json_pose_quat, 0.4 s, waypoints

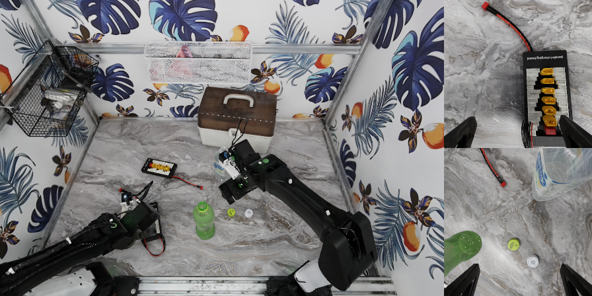R 285 -104 156, 29 27 -92, 62 -78 -4, 91. L 188 235 68, 50 20 -85, 27 -96 -6, 92. Camera -122 -60 885, 62 0 -78, 0 -100 0
{"right": {"position": [0.285, -0.104, 0.156], "rotation": [0.084, -0.926, -0.321, -0.183], "gripper": 0.091}, "left": {"position": [0.188, 0.235, 0.068], "rotation": [0.067, -0.953, -0.124, -0.269], "gripper": 0.092}}

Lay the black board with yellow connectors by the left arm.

{"right": {"position": [0.265, -0.133, 0.124], "rotation": [0.070, -0.907, -0.362, -0.206], "gripper": 0.092}, "left": {"position": [0.208, 0.212, 0.074], "rotation": [0.061, -0.947, -0.130, -0.286]}}
